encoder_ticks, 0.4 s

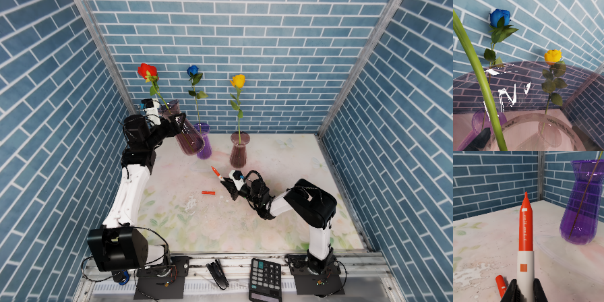R joints 43 114 40 69 -14 0, 329 59 120, 54 84 -8, 84 -54 -2, 14. L joints 4 80 77 -1 33 -28, 442 244 413, 87 -49 -6, -40 -77 50, 70. Camera -125 65 888, 64 -2 -77, -1 -100 1
2542,3339,2505,2830,1892,2050,14,2095,2956,2926,2042,2428,1725,70

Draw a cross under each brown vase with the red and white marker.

2565,3315,2543,2916,1894,2072,0,2091,2949,2922,2046,2419,1715,29
